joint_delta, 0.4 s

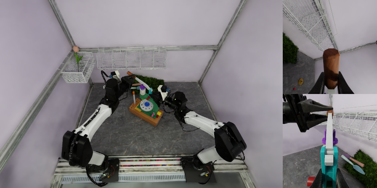R joints 30 85 51 36 -28 0, 367 -17 293, 55 83 1, 83 -55 1, 21. L joints -24 82 68 16 15 -71, 439 103 379, 83 -56 0, -18 -26 95, 20. Camera -113 59 888, 63 -1 -78, -2 -100 0

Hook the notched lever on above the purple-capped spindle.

R500500500500500500493 L507505473532506444480
